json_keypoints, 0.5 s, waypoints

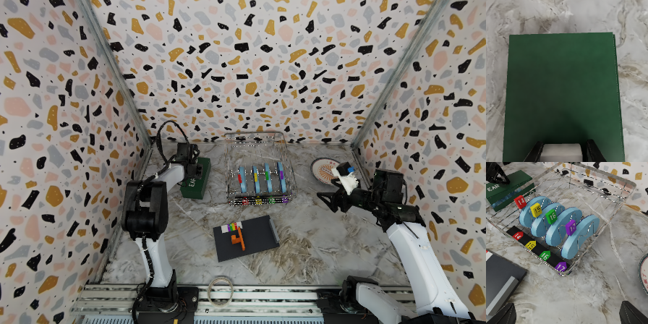R 295 -232 254, 64 57 -51, 66 -75 -1, 80. L 493 280 80, 57 -5 -82, -9 -100 0, 32. Camera -110 67 870, 64 -1 -77, 1 -100 2
{"right": {"points": [218.1, -300.9, 314.8, 261.7, -194.4, 254.1, 328.3, -269.4, 253.2]}, "left": {"points": [424.7, 285.9, 178.3, 490.8, 253.6, 79.9, 495.7, 305.7, 80.0]}}

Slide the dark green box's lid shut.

{"right": {"points": [217.4, -299.9, 314.9, 261.6, -193.9, 253.9, 328.1, -268.8, 254.1]}, "left": {"points": [419.8, 281.9, 182.7, 483.8, 236.4, 84.0, 491.5, 314.2, 84.0]}}
